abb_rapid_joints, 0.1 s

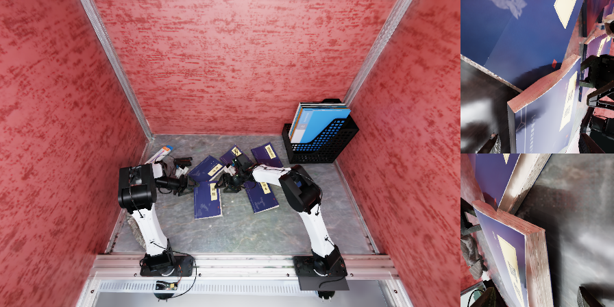R joints 37 132 89 -16 -43 45, 339 102 34, -11 76 -64, 5 -64 -77, 60. L joints 13 117 65 -46 57 11, 337 235 43, 10 -83 -55, 4 -55 83, 60. Camera -119 62 883, 63 -1 -78, 0 -100 1
T_ROB_R: MoveAbsJ [37.5,132.3,88.9,-16.2,-42.6,44.8], vmax, fine, tool0;
T_ROB_R: g_MoveTo 60.2;
T_ROB_L: MoveAbsJ [13.1,117.1,65.2,-45.9,56.5,11.2], vmax, fine, tool0;
T_ROB_L: g_MoveTo 59.5;

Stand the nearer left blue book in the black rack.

T_ROB_R: MoveAbsJ [36.7,130.7,87.5,-16.1,-42.3,43.9], vmax, fine, tool0;
T_ROB_R: g_MoveTo 59.6;
T_ROB_L: MoveAbsJ [13.0,117.6,65.5,-48.1,55.9,11.6], vmax, fine, tool0;
T_ROB_L: g_MoveTo 59.3;
